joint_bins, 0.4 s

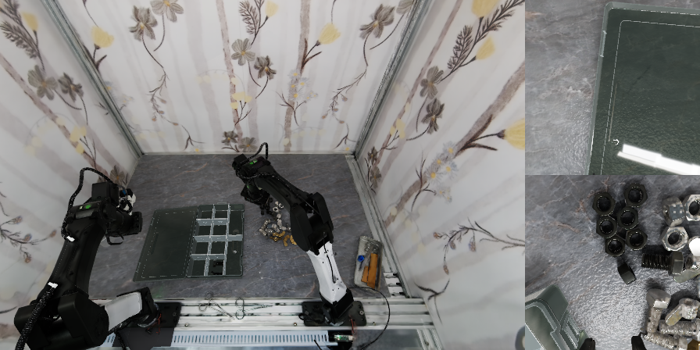R joints 36 124 114 -73 7 60, 374 -54 112, 16 -4 -99, -40 -91 -3, 20. L joints 16 67 59 -64 3 5, 238 365 162, 32 5 -95, 16 -99 0, 20. Camera -130 -74 887, 64 0 -77, -1 -100 0

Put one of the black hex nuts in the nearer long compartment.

108 156 169 110 121 167 54 128 128 128 128 128 128 54
